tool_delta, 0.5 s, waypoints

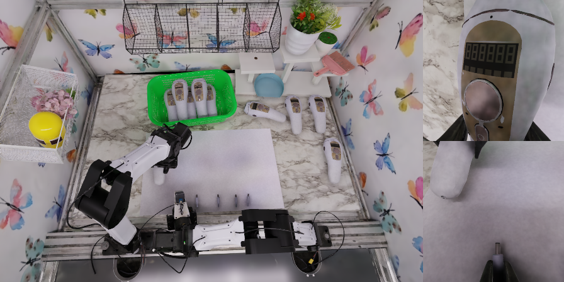R -108 873 161, -24 58 78, 97 14 20, 9. L -191 836 317, -39 91 14, 92 38 9, 55. Camera 894, 1 90 44, 100 -2 0

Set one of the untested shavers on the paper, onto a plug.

R500500500500500500491 L498548466507504492460
